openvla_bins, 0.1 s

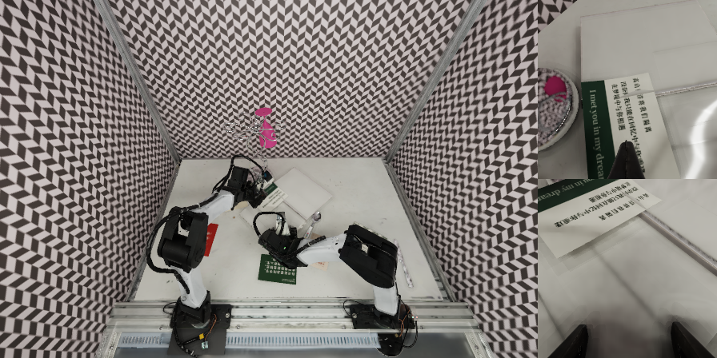R 55 209 917, 0 -28 96, 99 -10 -3, 65. L -17 67 944, 61 8 79, 56 66 -50, 0. Camera 881, -1 -63 -78

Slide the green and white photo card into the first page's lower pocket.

128 128 128 128 128 128 179 135 124 134 126 125 130 0
